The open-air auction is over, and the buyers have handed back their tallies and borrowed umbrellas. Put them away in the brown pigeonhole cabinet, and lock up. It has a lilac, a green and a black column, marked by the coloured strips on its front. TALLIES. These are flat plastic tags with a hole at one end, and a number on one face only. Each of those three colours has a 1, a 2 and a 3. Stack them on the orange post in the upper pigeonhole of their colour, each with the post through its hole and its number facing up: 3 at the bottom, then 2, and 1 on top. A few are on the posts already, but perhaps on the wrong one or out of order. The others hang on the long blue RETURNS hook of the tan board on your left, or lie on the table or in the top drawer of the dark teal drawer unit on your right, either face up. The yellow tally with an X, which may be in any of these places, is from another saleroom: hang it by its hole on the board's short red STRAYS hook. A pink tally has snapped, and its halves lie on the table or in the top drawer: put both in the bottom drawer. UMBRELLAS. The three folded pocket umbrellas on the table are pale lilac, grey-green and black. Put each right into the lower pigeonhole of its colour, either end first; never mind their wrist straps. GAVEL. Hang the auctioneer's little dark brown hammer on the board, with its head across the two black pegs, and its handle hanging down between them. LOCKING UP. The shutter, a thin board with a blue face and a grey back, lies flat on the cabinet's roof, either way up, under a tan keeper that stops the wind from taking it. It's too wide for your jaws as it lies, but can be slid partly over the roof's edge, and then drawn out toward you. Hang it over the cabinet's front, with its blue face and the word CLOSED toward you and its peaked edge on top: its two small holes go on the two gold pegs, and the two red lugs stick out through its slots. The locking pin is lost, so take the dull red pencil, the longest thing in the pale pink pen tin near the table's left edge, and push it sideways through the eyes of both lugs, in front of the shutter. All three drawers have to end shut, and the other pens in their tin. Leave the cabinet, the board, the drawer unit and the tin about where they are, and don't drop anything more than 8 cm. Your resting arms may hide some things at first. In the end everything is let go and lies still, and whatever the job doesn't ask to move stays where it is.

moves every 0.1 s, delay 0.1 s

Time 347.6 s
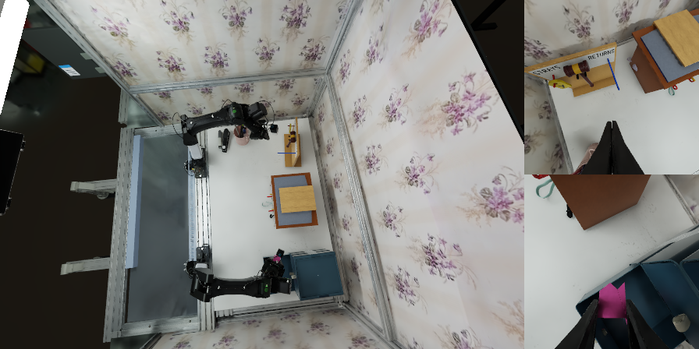C573 R518786217525587542591494458033 L508747370558580481470499405000

R491497473500497508490
R489504475499497508490
R487511477499497509490
R488525484500497509490
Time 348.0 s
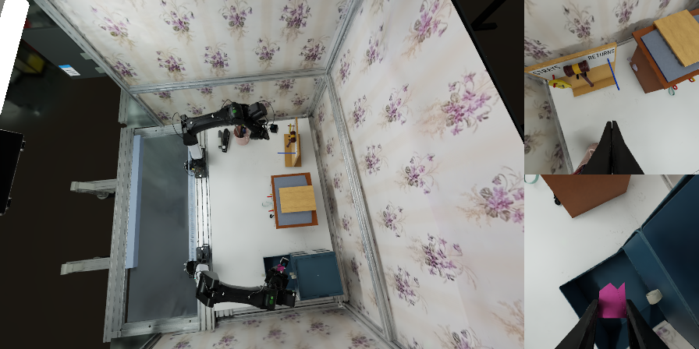C573 R522785207526588539590492458033 L508747370558580481470499405000

R486534491501497508490
R484529499502497507490
R484529503502497506490
R487526503502498505490
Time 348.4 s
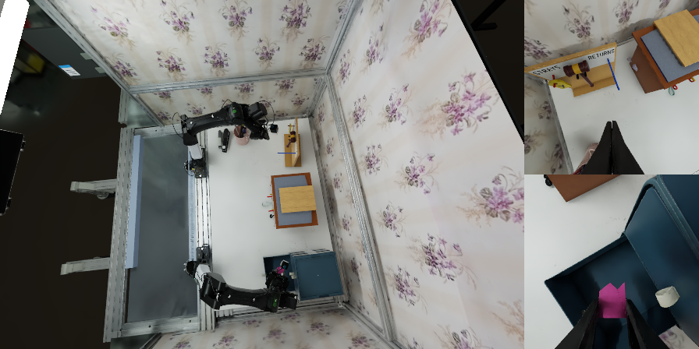C573 R522793203522590538591495459033 L508747370558580481470499405000

R486526503502498505490
R486523503502499505490
R486520503502499505490
R486516503503499505490
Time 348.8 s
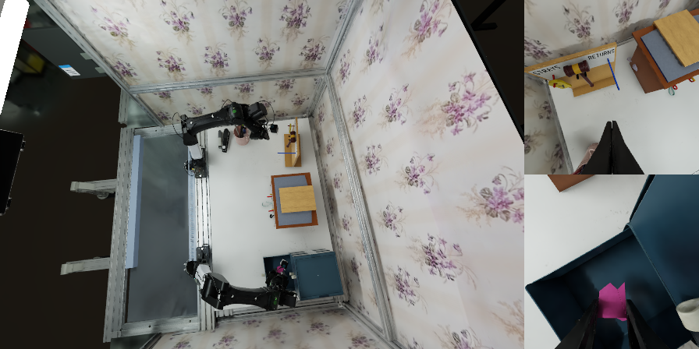C573 R522798203522590538591495459033 L508747370558580481470499405000

R486516503503499505490
R484517504503499506490
R483517505503498506490
R483516505503498506490
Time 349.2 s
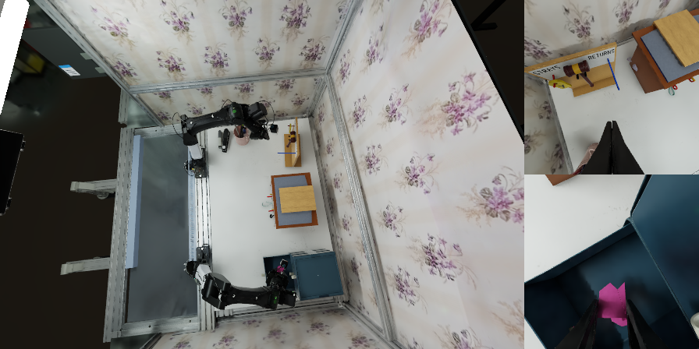C573 R522802203523590538591494459033 L508747370558580481470499405000

R484514505503498506490
R483511505503499506490
R483509504503499506490
R482507504503499507490
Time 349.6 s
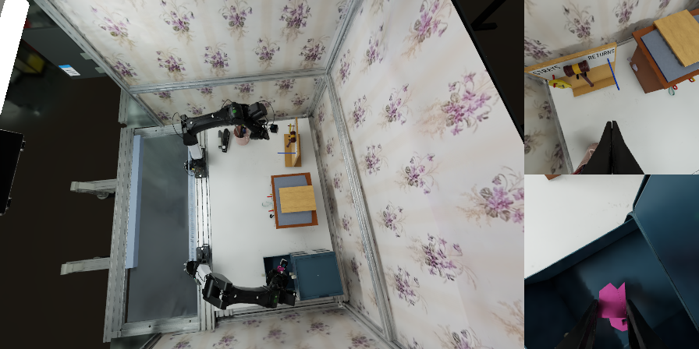C573 R523804203523590538591493459033 L508747370558580481470499405000

R482506504503499507490
R482506505503499507490
R484506505503499506490
R487504504503499505490
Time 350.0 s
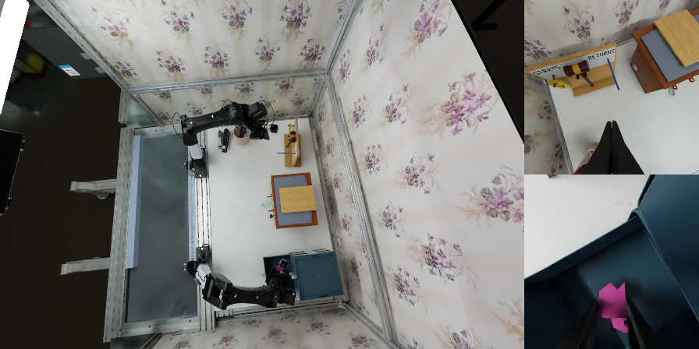C573 R521805203522590538591495460033 L508747370558580481470499405000

R492501503502499503490
R496499502
R498499501
hold
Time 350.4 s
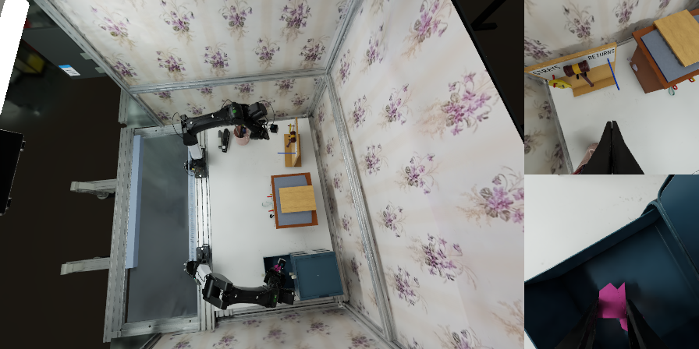C573 R519806204518590540592499460033 L508747370558580481470499405000

hold
hold
hold
hold
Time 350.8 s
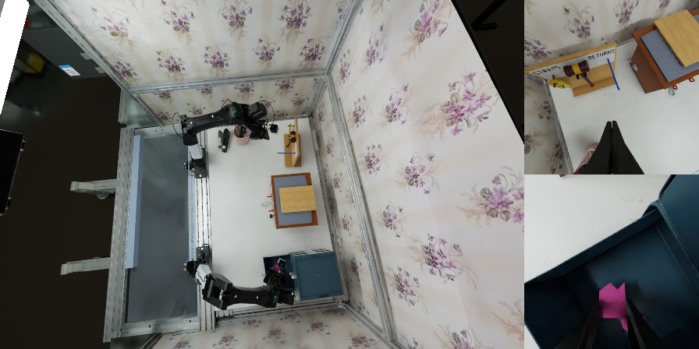C573 R518805204518590540592499460033 L508747370558580481470499405000

R501499500500500499514
R501500500500500499511
R501500500500500500508
hold
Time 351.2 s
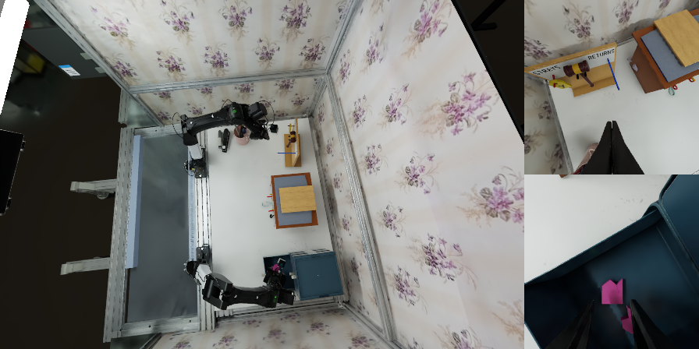C573 R518805204518590540592500460044 L508747370558580481470499405000

hold
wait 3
R502487500
R503475501
R503456501
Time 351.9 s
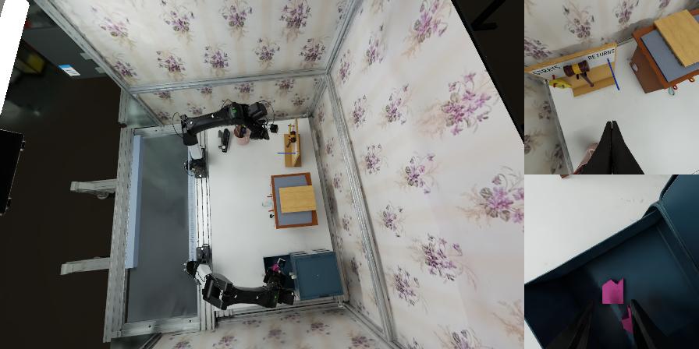C573 R518805204517590541592500460044 L508747370558580481470499405000

R501442501500500499500
R490445499502505497500
R478451499504509496500
R466467497506515494500
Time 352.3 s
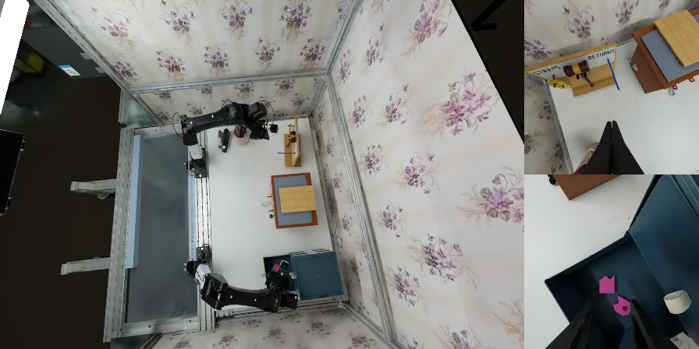C573 R519790203522589541591497459044 L508747370558580481470499405000

R463482495508519493500
R467493493508522491500
R477494492508523487500
R485493491507524484500
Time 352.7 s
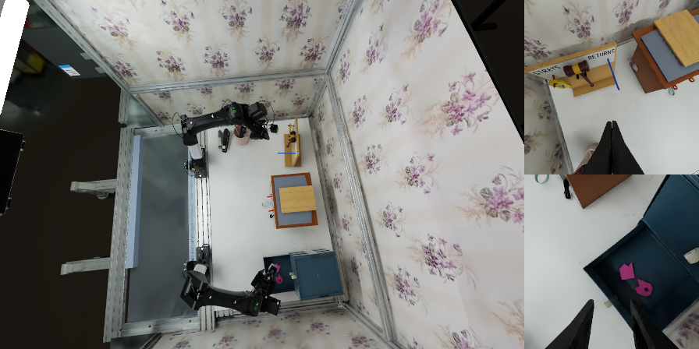C573 R503789202531585542581500441044 L508747370558580481470499405000

R489493491507524483500
R493495491507524483500
R496497490507523483500
R500500490507524483500
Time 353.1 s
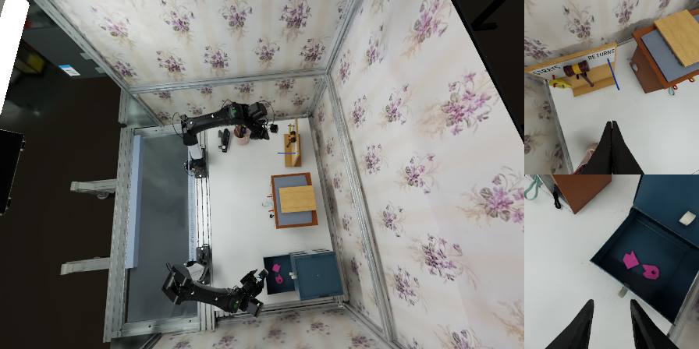C573 R494791200549578539564497423044 L508747370558580481470499405000

R502501489507524483500
R506503489507524482500
R509503487506524482500
R513504487506525481500
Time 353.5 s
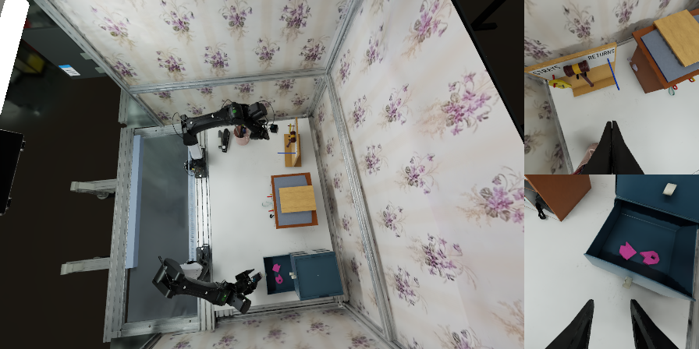C573 R490798199564570532545500411044 L508747370558580481470499405000

R515503486505525481500
R518502484503525481500
R521498482501523482500
R523494483500519483500
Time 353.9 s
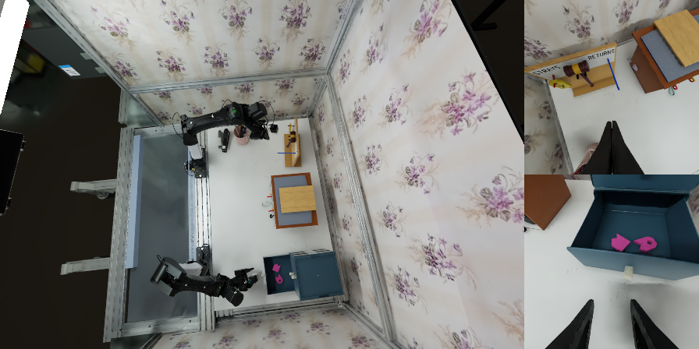C573 R489805199573564523527504404044 L508747370558580481470499405000

R524490484498514485500
R524486486497510487500
R523485489496507488500
R520488491496506490500
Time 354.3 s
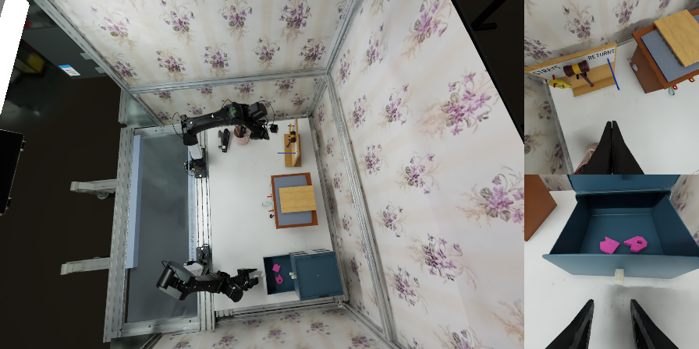C573 R492808197579559517517505402044 L508747370558580481470499405000

R518490492496505491500
R517491492496505492500
R516489492496505492500
R514487493496504492500
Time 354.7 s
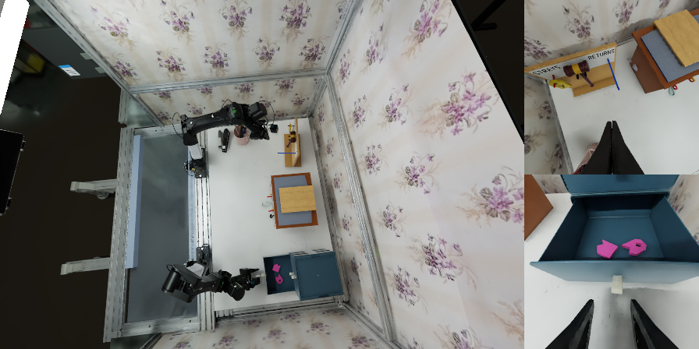C573 R495810197580558515515505401044 L508747370558580481470499405000

R513485492496504492500
R511486492496504493500
R510487493497503494500
R510488494497503494500
